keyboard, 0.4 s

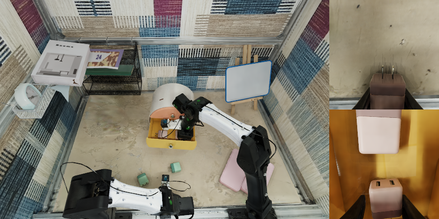R 81 762 464, -21 97 7, 9 -6 99, 53. L 2 869 178, 0 96 27, 100 1 -4, 41. Camera 885, 0 77 63, 100 0 0

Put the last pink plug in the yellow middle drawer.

R> d9 r41 s8 l1 L> a4 r39 k1 e3 j2 x11
